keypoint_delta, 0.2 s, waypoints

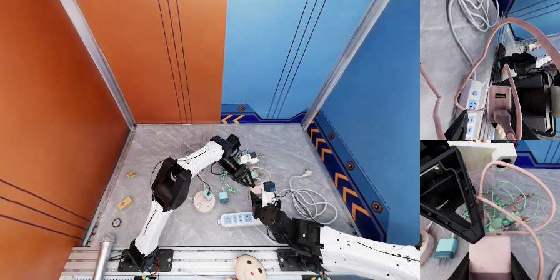R 191 657 270, -19 42 89, 98 5 19, 39. L 164 649 308, 70 47 -53, 19 -84 -50, 50. Camera 793, 0 76 65, 100 0 0

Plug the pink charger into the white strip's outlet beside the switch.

R500501500540503508463499493 L509494490503501500502506509
